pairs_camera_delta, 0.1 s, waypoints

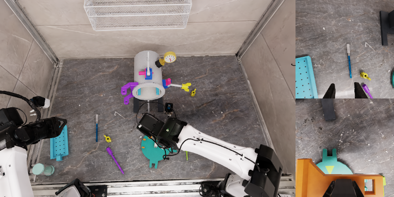R 79 138 732, 11 6 99, 98 13 -12, 24. L -343 96 661, 23 -13 96, 95 -17 -25, 24. Camera 838, 0 -45 -89

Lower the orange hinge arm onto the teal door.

R: position x=-44 y=+12 z=-10 rotation rx=+2.0 ry=+1.3 rz=+1.1 grip=-10 | L: position x=+0 y=+0 z=+0 rotation rx=-0.1 ry=+0.1 rz=+0.5 grip=+1
